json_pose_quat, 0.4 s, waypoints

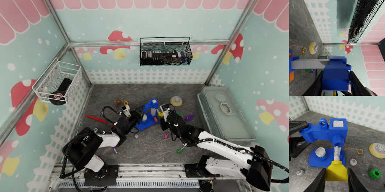R 275 -67 198, 79 37 -49, 44 -90 3, 37. L 329 52 196, 80 -60 4, -3 3 100, 43. Camera -115 47 883, 63 -1 -78, -1 -100 0
{"right": {"position": [0.275, -0.067, 0.198], "rotation": [0.102, -0.839, -0.202, -0.494], "gripper": 0.037}, "left": {"position": [0.329, 0.052, 0.196], "rotation": [0.645, 0.620, 0.310, 0.321], "gripper": 0.043}}

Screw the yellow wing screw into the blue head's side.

{"right": {"position": [0.289, -0.061, 0.205], "rotation": [0.109, -0.835, -0.196, -0.502], "gripper": 0.025}, "left": {"position": [0.329, 0.051, 0.196], "rotation": [0.648, 0.622, 0.302, 0.317], "gripper": 0.027}}
